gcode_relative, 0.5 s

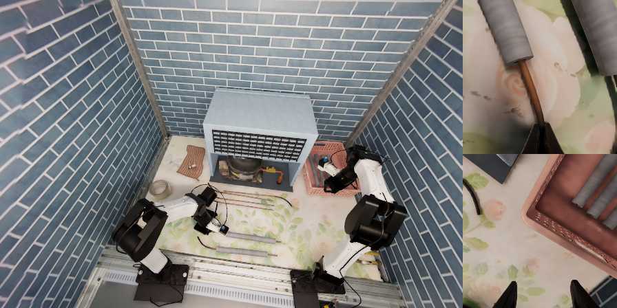R 352 -409 153, 11 9 -99, 53 -85 -2, 51. L 182 126 14, -15 -31 -94, -90 45 -1, 5. Camera -92 29 906, 64 3 -77, 4 -100 0

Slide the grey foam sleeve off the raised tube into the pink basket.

T1 G91 G1 X-38.4 Y48.2 Z-2.5 A0.4 B-0.4 C13.1 S52.5
T2 G91 G1 X5.5 Y-4.9 Z23.0 A0.0 B0.0 C0.0 S0.0
